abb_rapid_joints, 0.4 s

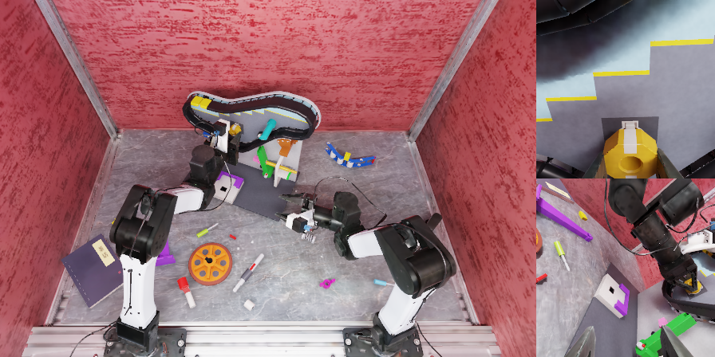R joints 21 102 33 62 -48 -56, 333 -46 154, 36 93 -10, 62 -15 77, 51. L joints -18 121 70 51 3 0, 562 103 200, 92 -38 0, -38 -92 0, 37. Camera -132 21 962, 57 -3 -82, -1 -100 3
T_ROB_R: MoveAbsJ [21.2,101.8,32.9,61.6,-48.1,-55.6], vmax, fine, tool0;
T_ROB_R: g_MoveTo 51.0;
T_ROB_L: MoveAbsJ [-18.4,121.0,69.7,51.5,3.0,-0.3], vmax, fine, tool0;
T_ROB_L: g_MoveTo 37.2;

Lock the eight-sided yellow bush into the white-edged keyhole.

T_ROB_R: g_MoveTo 51.3;
T_ROB_L: MoveAbsJ [-18.4,122.0,71.3,50.8,2.9,-0.4], vmax, fine, tool0;
T_ROB_L: g_MoveTo 0.0;
